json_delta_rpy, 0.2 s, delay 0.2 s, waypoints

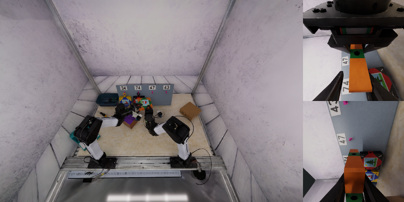R 405 -38 180, 100 6 -1, -2 12 -99, 30. L 402 30 196, 55 -83 -12, -2 12 -99, 46. Camera -142 -67 893, 66 0 -75, 0 -100 0

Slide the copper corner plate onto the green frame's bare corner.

{"right": {"position": {"x": 1.0, "y": -2.7, "z": 2.5}, "rotation": {"roll": 0.6, "pitch": -0.3, "yaw": -0.8}, "grip": 0.00}, "left": {"position": {"x": -1.3, "y": -0.7, "z": -2.8}, "rotation": {"roll": 0.4, "pitch": 1.0, "yaw": -1.4}}}
